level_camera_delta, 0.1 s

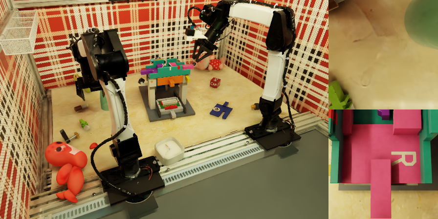R 145 392 963, -54 83 -14, -26 0 97, 34. L -309 518 836, -11 97 23, 93 2 36, 77. Camera 640, 0 58 82, 100 0 0

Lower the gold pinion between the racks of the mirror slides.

R500500500500500500500 L483497463507487502495
